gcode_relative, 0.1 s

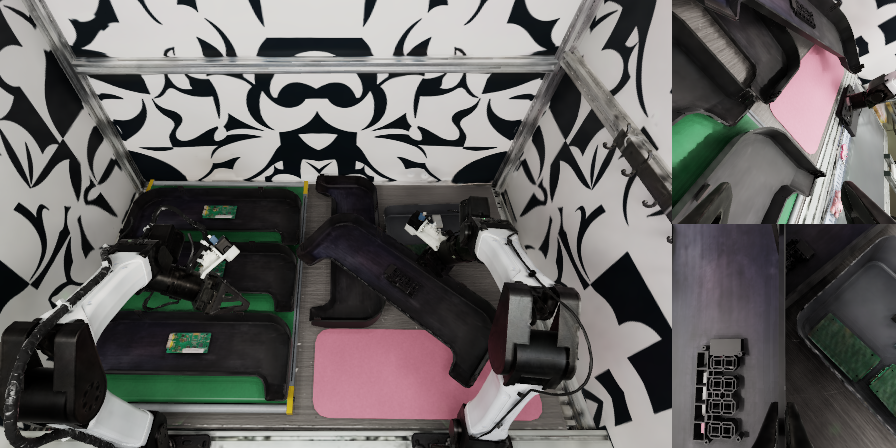R 394 -261 119, 31 44 -84, 76 -65 -6, 4. L 264 155 168, -3 -83 -56, -60 -43 67, 72. Camera -104 -43 911, 61 -1 -79, -1 -100 1

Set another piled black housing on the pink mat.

T1 G91 G1 X-14.4 Y-0.4 Z-2.0 A0.4 B0.3 C3.4 S0.0
T2 G91 G1 X-1.2 Y-5.6 Z7.3 A-1.6 B2.7 C2.0 S72.0
